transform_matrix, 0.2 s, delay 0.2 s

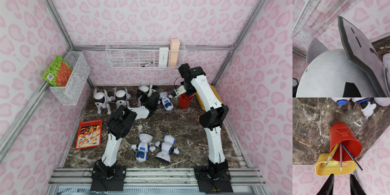R 464 -204 207, 28 -23 -93, 92 33 20, 27. L 512 107 142, 90 38 -20, 17 -75 -65, 97. Camera -116 70 884, 62 2 -79, 1 -100 -1
right matrix: -0.262 0.923 0.282 0.464 0.917 0.330 -0.226 -0.204 -0.301 0.200 -0.932 0.207; gripper: 0.027
left matrix: 0.396 0.168 0.903 0.512 -0.548 -0.745 0.379 0.107 0.737 -0.645 -0.203 0.142; gripper: 0.097

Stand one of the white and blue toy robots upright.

right matrix: -0.274 0.917 0.290 0.458 0.913 0.343 -0.220 -0.198 -0.301 0.205 -0.931 0.218; gripper: 0.028
left matrix: 0.395 0.168 0.903 0.512 -0.548 -0.746 0.379 0.107 0.737 -0.644 -0.203 0.142
